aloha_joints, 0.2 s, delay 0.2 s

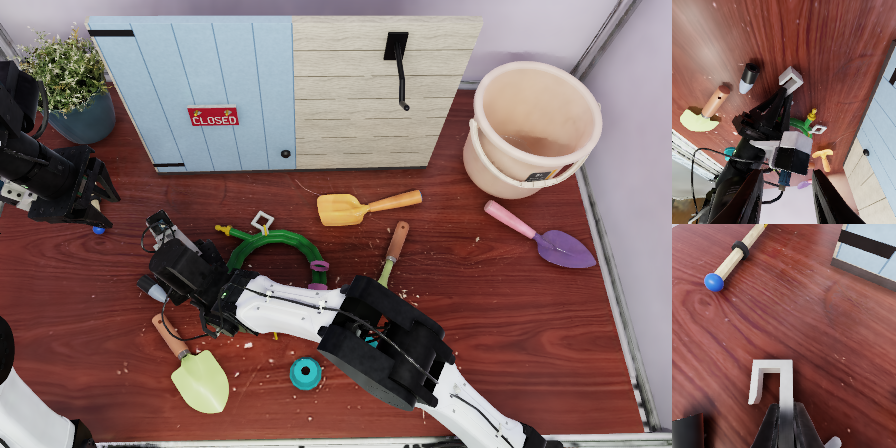R joints 62 139 96 3 18 15, 340 214 23, 61 48 -63, 61 -79 -1, 8. L joints 6 106 102 -87 22 -76, 343 280 193, 1 -38 -92, 99 -11 6, 37. Camera -7 -7 861, 44 -6 -90, -2 -100 5
[0.102, 1.848, 1.785, -1.527, 0.391, -1.324, 0.42, 1.077, 2.419, 1.676, 0.056, 0.310, 0.268, 0.10]

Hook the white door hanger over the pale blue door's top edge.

[0.092, 1.843, 1.781, -1.522, 0.390, -1.333, 0.43, 1.164, 2.324, 1.639, 0.032, 0.438, 0.198, 0.00]
